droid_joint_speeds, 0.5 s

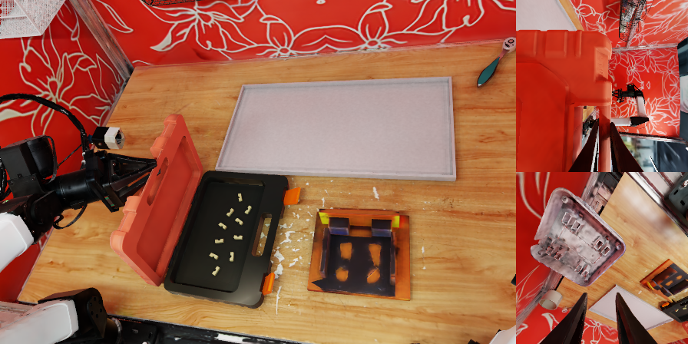R joints -31 94 97 -91 0 114, 244 -456 219, 3 -1 -100, -56 83 -2, 39. L joints 15 54 27 -8 75 -52, 242 198 217, 44 -88 -15, 1 -16 99, 16. Camera -92 -191 705, 53 32 -79, 19 -95 -26

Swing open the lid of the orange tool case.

[0.00, 0.00, 0.00, 0.00, 0.00, 0.00, 0.60, 0.31, 0.27, 0.22, -0.78, 0.21, 0.79, 0.84]
